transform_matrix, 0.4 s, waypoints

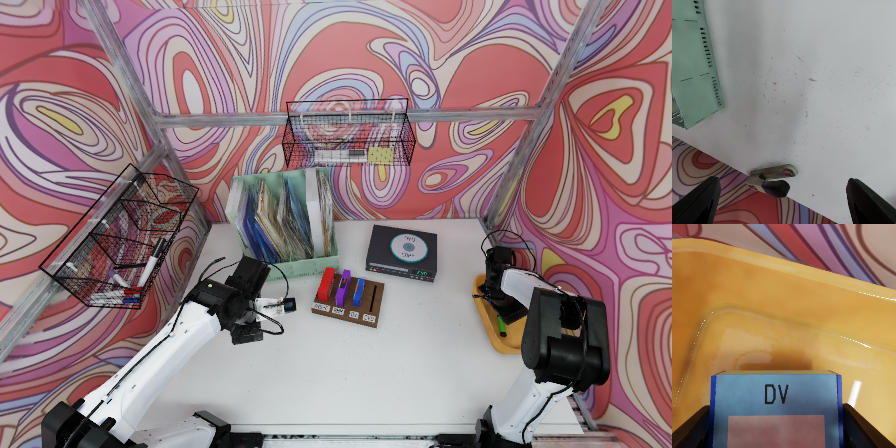R 346 -467 42, 15 -47 -87, -95 -30 0, 79. L 258 246 163, 37 14 -92, -91 -15 -38, 85. Camera -89 3 843, 70 3 -71, 1 -100 -3
right matrix: 0.258 -0.955 0.148 0.346 -0.831 -0.298 -0.469 -0.467 0.492 -0.002 -0.871 0.042; gripper: 0.079
left matrix: 0.192 -0.911 0.365 0.258 -0.979 -0.152 0.136 0.246 -0.068 -0.384 -0.921 0.163; gripper: 0.085

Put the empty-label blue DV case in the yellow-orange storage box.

right matrix: 0.242 -0.960 0.143 0.346 -0.829 -0.281 -0.484 -0.469 0.504 -0.001 -0.864 0.045; gripper: 0.037
left matrix: 0.184 -0.911 0.368 0.258 -0.981 -0.143 0.134 0.246 -0.070 -0.386 -0.920 0.163; gripper: 0.086
